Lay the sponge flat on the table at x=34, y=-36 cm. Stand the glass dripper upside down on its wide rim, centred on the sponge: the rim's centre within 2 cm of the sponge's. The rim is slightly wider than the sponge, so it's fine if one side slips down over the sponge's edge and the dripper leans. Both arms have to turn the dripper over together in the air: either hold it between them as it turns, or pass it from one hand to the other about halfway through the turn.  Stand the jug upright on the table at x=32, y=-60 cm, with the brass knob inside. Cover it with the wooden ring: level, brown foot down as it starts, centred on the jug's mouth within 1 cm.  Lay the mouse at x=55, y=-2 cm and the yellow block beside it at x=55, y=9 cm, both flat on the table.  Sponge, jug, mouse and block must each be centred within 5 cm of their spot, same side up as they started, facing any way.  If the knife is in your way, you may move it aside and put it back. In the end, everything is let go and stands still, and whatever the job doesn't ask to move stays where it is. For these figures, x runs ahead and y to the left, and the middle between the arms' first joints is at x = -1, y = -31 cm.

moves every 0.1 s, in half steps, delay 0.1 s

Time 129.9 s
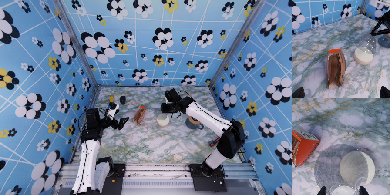C552 R533682367479588543597516516037 L466661346567537564573486433092

R532566503493502461490
R524570500495502474490
R517556499494504483490
R514548496492504488490
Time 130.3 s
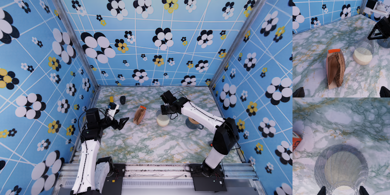C552 R536689367490590543599503517037 L466661346567537564572485433092

R509532500493504490490
R508528498494502492490
R510530498494502492490
R509530496492504493490
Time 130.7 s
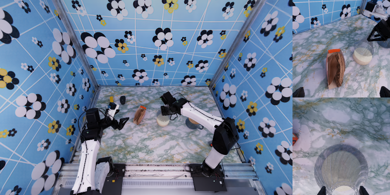C552 R536689368490589544599503517037 L466660346567537564572485433092

R509528496492504493490
R507522497493502494490
R506510495496502495490
R506502495
